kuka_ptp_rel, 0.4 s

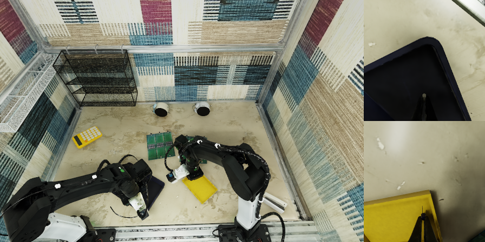R joints 38 105 67 -54 -5 -77, 236 -106 25, -10 5 -99, 91 40 -7, 3. L joints -50 81 44 -48 1 99, 148 127 36, 3 -8 -100, -53 85 -8, 3. Camera -127 -61 884, 63 -1 -77, -3 -100 -1

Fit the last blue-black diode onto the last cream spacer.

R: PTP_REL {A1 -5.93, A2 2.41, A3 4.43, A4 -6.80, A5 -11.97, A6 4.09}
R: GRIP(0.0)
L: PTP_REL {A1 6.06, A2 -6.89, A3 -1.37, A4 3.02, A5 7.96, A6 8.25}
L: GRIP(0.0)
